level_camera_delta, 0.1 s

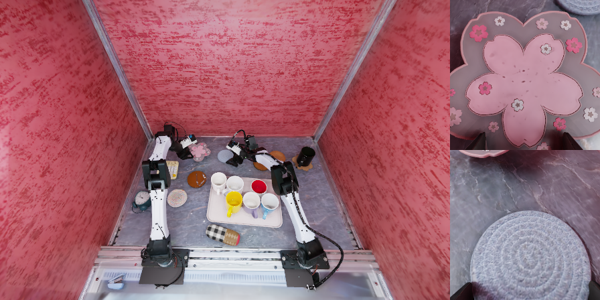R 32 915 715, -76 58 30, 36 -1 93, 95. L -224 869 706, 50 83 25, 48 -2 -88, 66. Camera 928, 0 76 64, 100 0 0

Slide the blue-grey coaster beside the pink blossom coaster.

R466508493499504500501 L500499501500500500497
